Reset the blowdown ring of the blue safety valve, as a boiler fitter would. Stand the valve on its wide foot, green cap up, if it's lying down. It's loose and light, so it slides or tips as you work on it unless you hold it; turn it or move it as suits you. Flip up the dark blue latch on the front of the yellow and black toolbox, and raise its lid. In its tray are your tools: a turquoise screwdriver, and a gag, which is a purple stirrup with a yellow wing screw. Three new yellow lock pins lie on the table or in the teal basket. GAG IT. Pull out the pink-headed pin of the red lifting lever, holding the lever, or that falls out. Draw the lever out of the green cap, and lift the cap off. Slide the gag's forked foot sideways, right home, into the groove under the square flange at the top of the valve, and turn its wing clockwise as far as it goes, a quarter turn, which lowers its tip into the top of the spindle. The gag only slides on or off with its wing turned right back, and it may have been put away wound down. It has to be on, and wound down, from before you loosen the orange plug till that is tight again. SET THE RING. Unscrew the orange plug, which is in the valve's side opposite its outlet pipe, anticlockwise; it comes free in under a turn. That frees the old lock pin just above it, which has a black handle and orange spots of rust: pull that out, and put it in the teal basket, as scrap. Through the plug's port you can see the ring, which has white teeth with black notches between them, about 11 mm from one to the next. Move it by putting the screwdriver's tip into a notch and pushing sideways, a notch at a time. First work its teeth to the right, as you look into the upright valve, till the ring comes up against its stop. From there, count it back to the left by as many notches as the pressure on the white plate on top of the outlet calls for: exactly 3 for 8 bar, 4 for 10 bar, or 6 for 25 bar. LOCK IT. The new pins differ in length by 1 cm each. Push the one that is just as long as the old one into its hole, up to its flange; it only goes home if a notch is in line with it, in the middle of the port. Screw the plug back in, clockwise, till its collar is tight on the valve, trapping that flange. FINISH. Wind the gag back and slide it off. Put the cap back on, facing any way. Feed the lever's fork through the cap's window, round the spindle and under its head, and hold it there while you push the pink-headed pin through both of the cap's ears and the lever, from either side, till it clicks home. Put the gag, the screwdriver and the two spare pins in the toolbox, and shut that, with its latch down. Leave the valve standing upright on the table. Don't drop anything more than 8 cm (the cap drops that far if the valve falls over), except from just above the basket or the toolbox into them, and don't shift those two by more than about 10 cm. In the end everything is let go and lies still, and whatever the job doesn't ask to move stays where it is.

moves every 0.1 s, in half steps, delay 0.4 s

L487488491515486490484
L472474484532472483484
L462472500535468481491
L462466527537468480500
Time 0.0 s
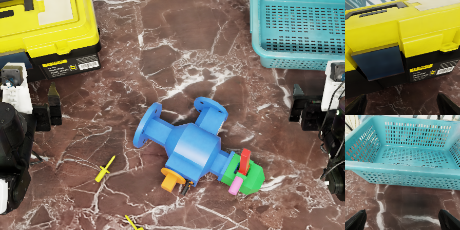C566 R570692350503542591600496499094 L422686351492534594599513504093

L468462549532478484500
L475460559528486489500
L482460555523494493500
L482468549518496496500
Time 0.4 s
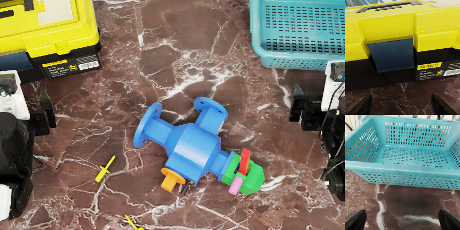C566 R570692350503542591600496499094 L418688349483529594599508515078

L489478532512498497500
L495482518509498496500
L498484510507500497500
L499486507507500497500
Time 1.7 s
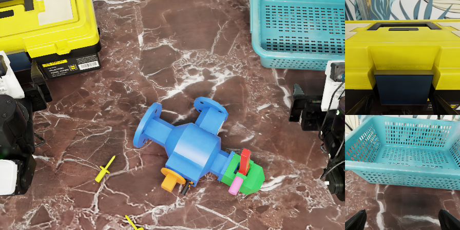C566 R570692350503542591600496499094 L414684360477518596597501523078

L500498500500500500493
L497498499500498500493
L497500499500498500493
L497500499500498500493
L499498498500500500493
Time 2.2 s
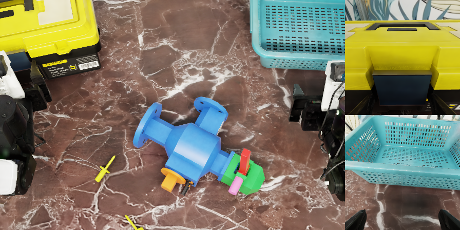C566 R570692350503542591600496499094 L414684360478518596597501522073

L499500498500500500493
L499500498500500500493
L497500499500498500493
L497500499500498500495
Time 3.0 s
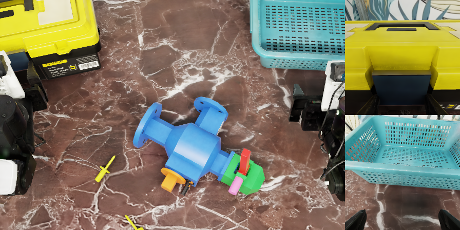C566 R570692350503542591600496499094 L414684360478518596598501522060

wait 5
L499498494488500497500
L499496489478500495500
L499496485463502491500
L500494482453502490500
L503494483448502490500
L504500480445502487500
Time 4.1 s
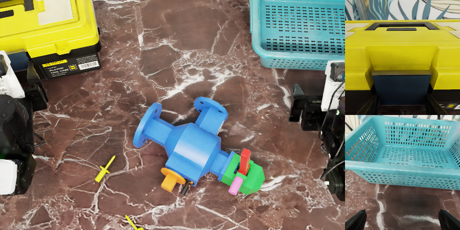C566 R570692350503542591600496499094 L414684360478520596598501522060

L503508479440502487500
L503512474438504486500
L503498474447504488500
L505486473455504491500
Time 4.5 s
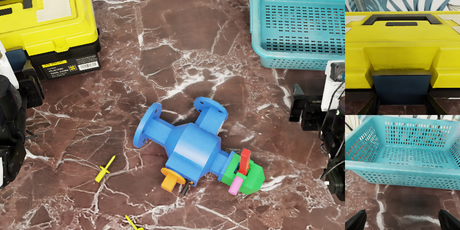C566 R570692350503542591600496499094 L415681359479539590597501522060

L504468480472504493500
L501456488485504496500
L500440500495504498500
L497420512504504500500
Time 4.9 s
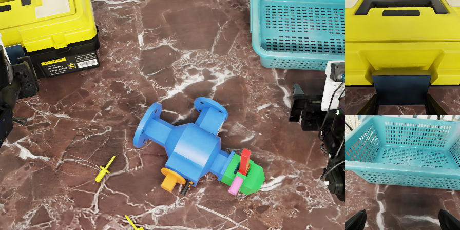C566 R570692350503542591600496499094 L414679358481560578597501523060

L495396531512504501500
L492384544515504504500
L491378551517504503500
L491384555515504504500
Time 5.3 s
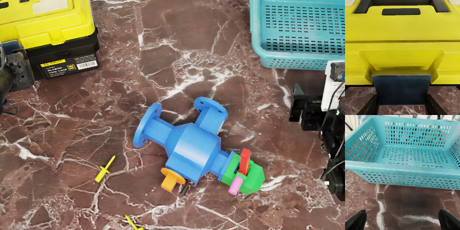C566 R570692350503542591600496499094 L414674358483567572597501523060

L490388562515504504500
L488384572520504504500
L486386585523504507500
L485394589523506507500
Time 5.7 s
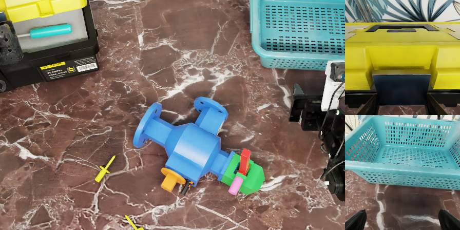C566 R570692350503542591600496499094 L412659364482563575597500523060

L485410594522506505500
L484424595522506505500
L488442577520506504500
L492456571518506505500
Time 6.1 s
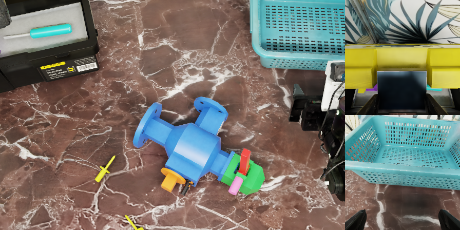C566 R570692350503542591600496499094 L410647374480560577597501524060

L493466563515506504500
L495470563515508504500
L497474557512508503500
L499480547512508501500
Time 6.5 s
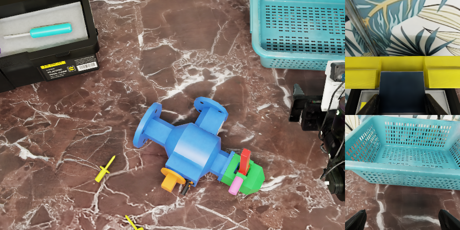C566 R570692350503542591600496499094 L407638387479554581597501524060

L500482542510508502500
L503486534510508502500
L503486534510508502500
L503488534510508502500
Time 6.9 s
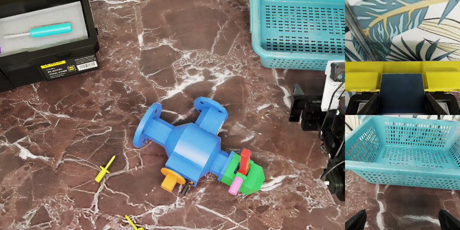C566 R570692350503542591600496499094 L405636395478551583597501525060

L503488539510508502500
L502490537510508502500
L504492531507508501500
L507494523507508501500
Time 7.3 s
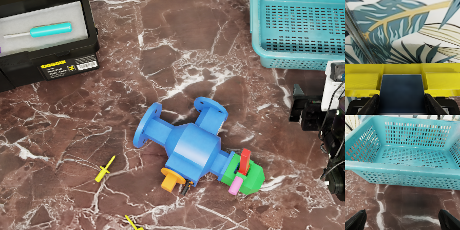C566 R570692350503542591600496499094 L404635398478549584597501525060

L507494519507508501500
L508494516506508499500
L508494516506508499500
L508494516504508500500
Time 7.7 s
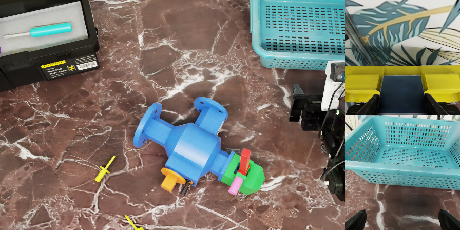C566 R570692350503542591600496499094 L403635401478548585597501525060

L508494516504508500500
L507494514504506500500
L509494509504506500500
L509496505503506501500
L507496501
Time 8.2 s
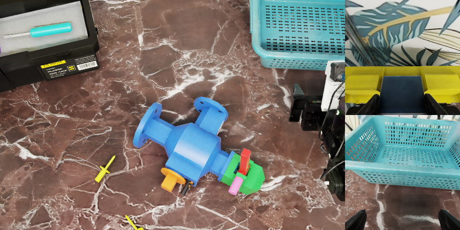C566 R570692350503542591600496499094 L403635402478548585597501525060

L509496500
L508496498
L508498498
L506498499
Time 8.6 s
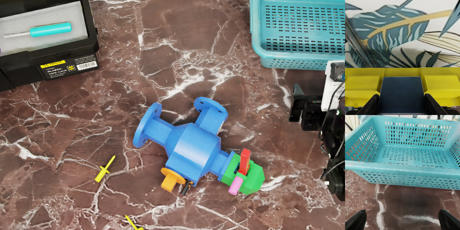C566 R570692350503542591600496499094 L403635403479546586597500524060

L504498498
L501498497
hold
L501498497
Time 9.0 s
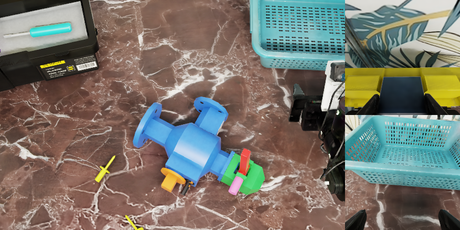C566 R570692350503542591600496499094 L403635403479546586597500523060

L500498496
L498498496
L498498496
L498498496
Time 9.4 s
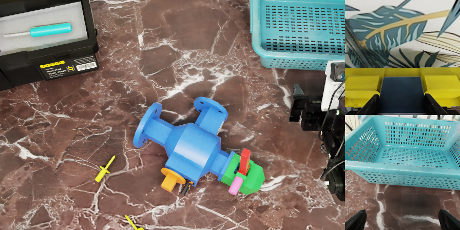C566 R570692350503542591600496499094 L403635403480546587598500522060

L498498496
L498498496
L499500498500498500520
L500500500500498500520
L499502498499496498513
L500508496496496497500
L509494463496496495500
L516476428495496494500
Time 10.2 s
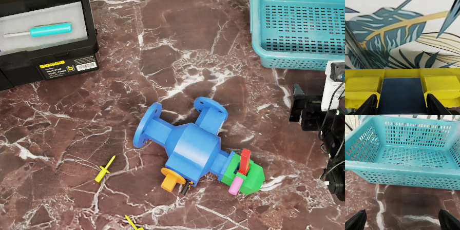C566 R570692350503542591600496499094 L403634404480545587598502521072

L520466413497496493500
L516448414502494495500
L508468443499494494500
L501502470495492494500
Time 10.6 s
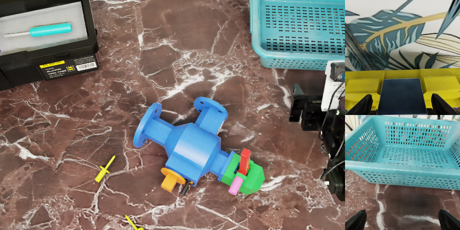C566 R570692350503542591600496499094 L404634402481545587598503520079

L534552470479500494500
L571586454468506498500
L605596436462512499500
L612586424461514501500
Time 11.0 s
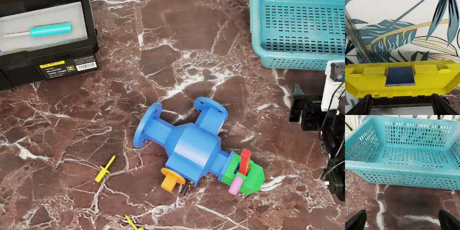C566 R570692350503542591600496499094 L407623391482541590598502519079

L605578418461512503500
L595582416460510504500
L592592415458508505500
L593598413456508506500
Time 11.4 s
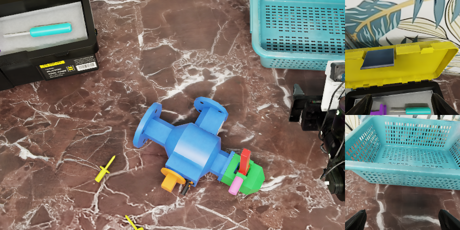C566 R570692350503542591600496499094 L420633386488550586599505511079

L592598411456508506500
L591594412456508506500
L588592411456506506500
L587594413455506508500
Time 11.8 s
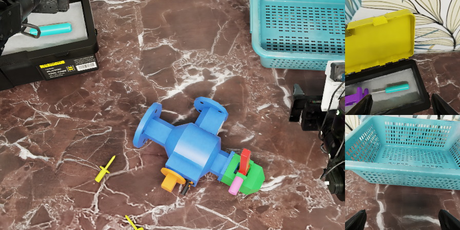C566 R570692350503542591600496499094 L440642376498561579600509496079

L587604413452504510500
L589614417449504514500
L588616420450504515500
L587608418452506515500
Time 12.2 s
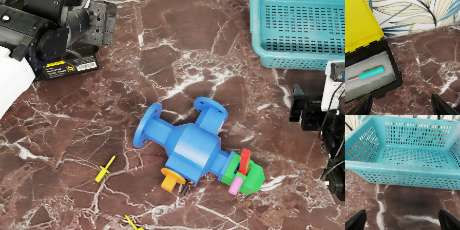C566 R570692350503542591600496499094 L460650365506572570598510482079

L586600416454506516500
L587596413453506514500
L589598413454508516500
L585600410452508516500
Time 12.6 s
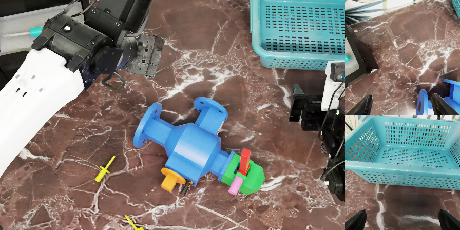C566 R570692350503542591600496499094 L479663355510583555595509469079

L583602409451508519500
L582600407450508520500
L540578427460500519500
L500558445469494519500
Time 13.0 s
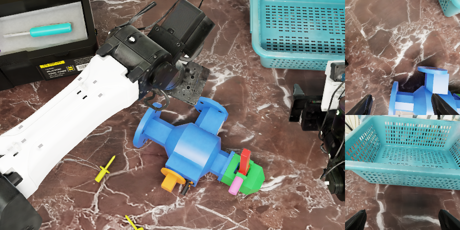C566 R570692350503542591600496499094 L498673345513590541590507456079

L466540461476488520500
L461528479482486518500
L464526482484486517500
L465528483485486516500
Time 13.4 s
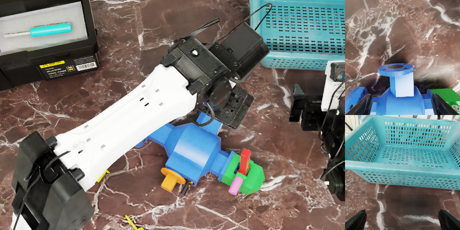C566 R570692350503542591600496499094 L516683335515595527584502446079

L468530484485488516500
L472528484486492513500
L479520488492496511500
L488506493496500506500
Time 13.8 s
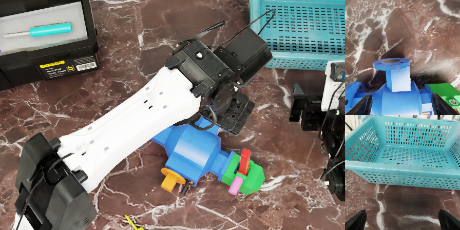C566 R570692350503542591600496499094 L515683333513596524585501447079

L496498495
hold
hold
L501496502
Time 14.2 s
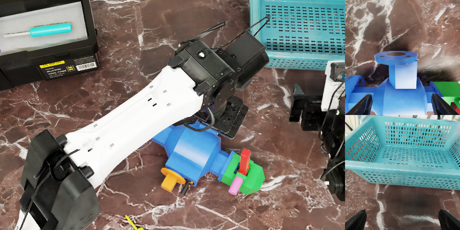C566 R570692350503542591600496499094 L512687331507598519587504451079

L503496501
hold
L501496502
L501496502
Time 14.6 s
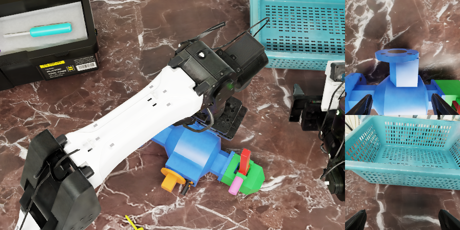C566 R570692350503542591600496499094 L511687331506598518587504451079

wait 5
L503524507501500497495
L508544512501500497495
L509558514
L511538514
L511538517
L508540516
L504550513
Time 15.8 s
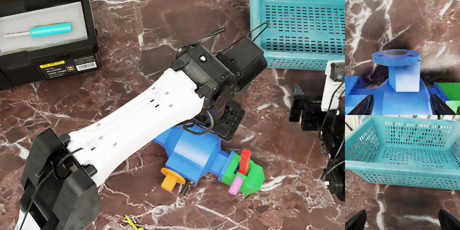C566 R570692350503542591600496499094 L511691331505598518587505450075

L503548510
L503548507
L503546505
L501546506
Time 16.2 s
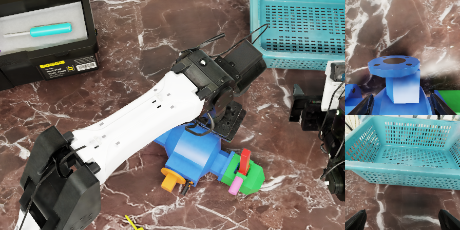C566 R570692350503542591600496499094 L513694333508598520586504450075

L498546505
L498546505
L497540504
L498534501
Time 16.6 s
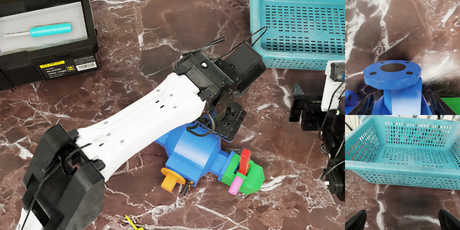C566 R570692350503542591600496499094 L513697334508598521587503450075

L497530499
L497528499
L497528499
L496528500495498504500
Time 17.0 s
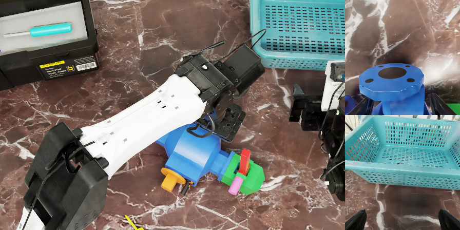C566 R570692350503542591600496499094 L513700335508598521587503450075

L496524500
L497516499
hold
L500496500
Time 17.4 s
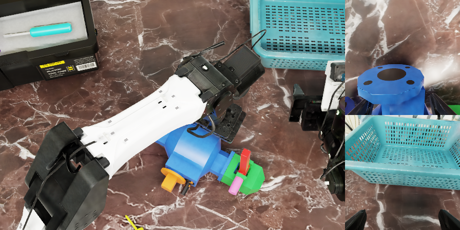C566 R570692350503542591600496499094 L514701335508598521587503450075

L500494500
L500494500
L500494500
L500494500
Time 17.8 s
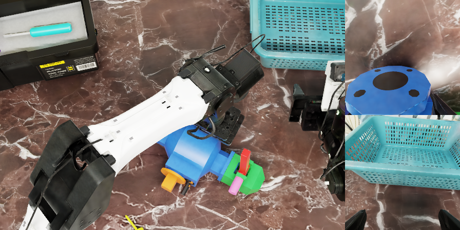C566 R570692350503542591600496499094 L513704335506598519587504450075

L500494500
L500494500
L500494500
L500494500
L500494500
L502494499
L503494501
L503494501
L503496501
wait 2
L500498500500500500460
L500500500500502500460
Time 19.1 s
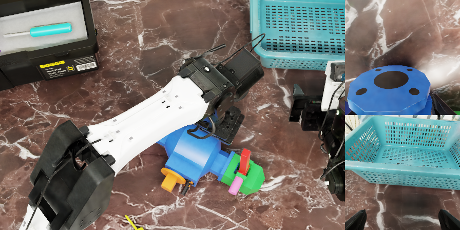C566 R570692350503542591600496499094 L513704335506598519587504451075

L500500500500502500460
L500500500500500500460
L500498500500500500460
L500500500500500500460
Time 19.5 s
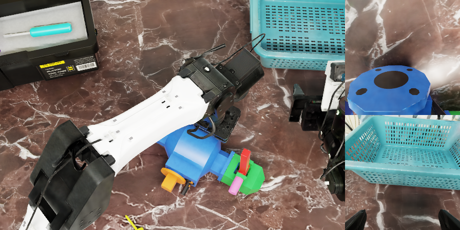C566 R570692350503542591600496499094 L513704335506598519587504451053

hold
hold
hold
hold
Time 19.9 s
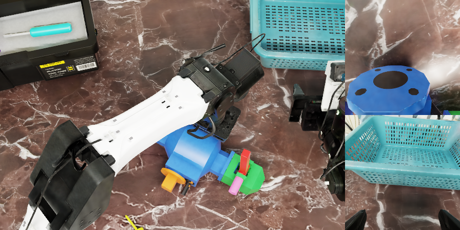C566 R570692350503542591600496499094 L513704335506598519587504451050

L500488500
L500478500
L500454500501500497490
L501434502500500496490
L501404511493496477490
L498380519487494460490
L497374526482490444490
L500362527484490435490
L513364523486490425490
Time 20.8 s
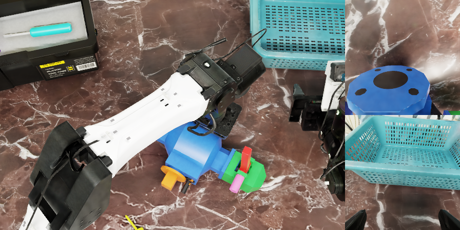C566 R570692350503542591600496499094 L513699335507598519587504451050

L528374517487492418490
L536400516486492416490
L542422518485494414490
L545432525486492411490
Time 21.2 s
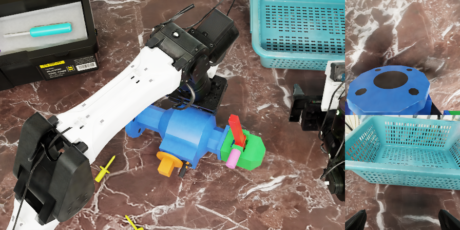C566 R570692350503542591600496499094 L509690342523597511590483459050

L546424531489492408490
L549410536491492404490
L550394540496492400490
L555402536497496397490
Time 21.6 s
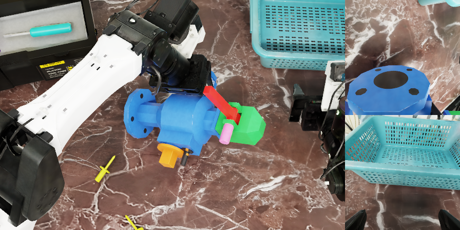C566 R570692350503542591600496499094 L508686345549587505584454471050

L552414535496498400490
L552424530497500402490
L547434528498502405490
L538442528497502406490
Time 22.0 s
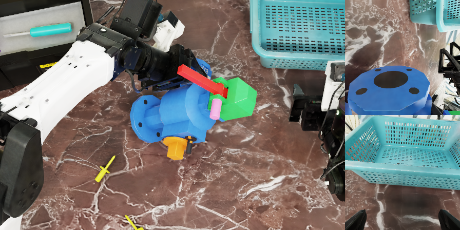C566 R570692350503542591600496499094 L506686352574567507568427488050

L527446529495500407490
L519446517499504425490
L513444505503506443490
L507440492509508458490
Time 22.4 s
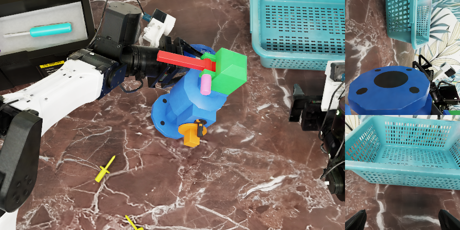C566 R570692350503542591600496499094 L510683358592537513537407499050

L506436484515510471490
L506434484518510478490
L506440484520510481490
L506448486517510485490
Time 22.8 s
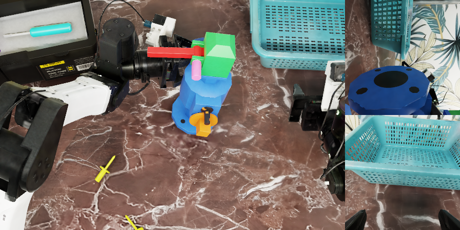C566 R570692350503542591600496499094 L513685363598513516512401507050

L506454488516508488490
L503462492517504489490
L501468497516502492490
L498474501514500493490
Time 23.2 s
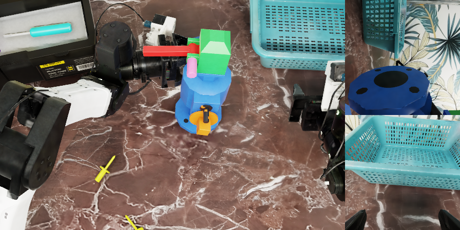C566 R570692350503542591600496499094 L513682362599507515506400507050

L499480503509498496490
L499488503505498497490
L500494504
L500496504
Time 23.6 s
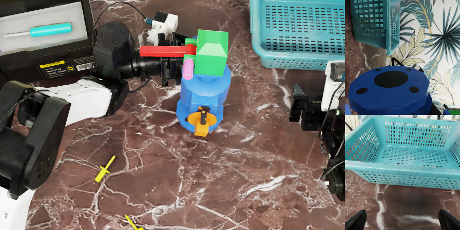C566 R570692350503542591600496499094 L513679361599503512502400503050

L500498504
L500498504
L500498504
hold
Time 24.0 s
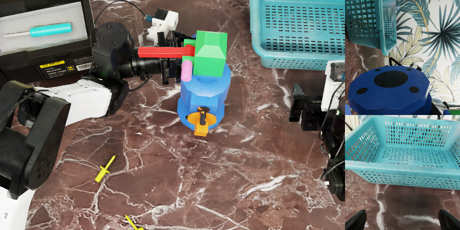C566 R570692350503542591600496499094 L513677361599501511501400500050

L499512503502498499490
L500524500503500496490
L500524500
L500538500
L500548500499500498490
L500544500
L500542500
L499538498
